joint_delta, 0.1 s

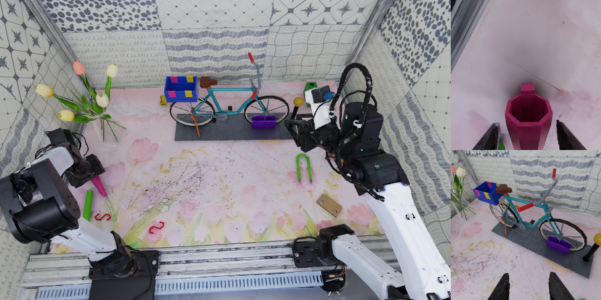R joints 8 48 55 -30 -21 0, 285 -195 318, 78 50 -38, 48 -86 -15, 34. L joints 25 94 52 -31 -3 -7, 296 456 39, 23 15 -96, 55 -83 0, 52. Camera -117 2 858, 51 -2 -86, -5 -100 -1

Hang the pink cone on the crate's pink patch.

R500500500500500500501 L499500487508501503501
